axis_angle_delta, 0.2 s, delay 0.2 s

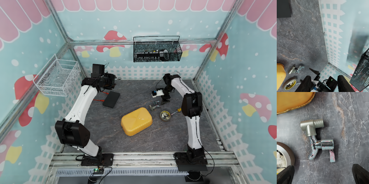R 432 -149 81, -8 36 -93, 97 23 0, 89. L 438 200 302, 68 -35 -64, 64 -14 75, 42. Camera -124 44 880, 62 -1 -78, -1 -100 0

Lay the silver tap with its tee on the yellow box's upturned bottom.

right position: -0.3 0.3 0.1; rotation: 0.75 0.66 0.02 3.0; gripper: 8.8
left position: 0.0 0.0 0.0; rotation: 0.36 -0.82 -0.44 0.1; gripper: 4.3
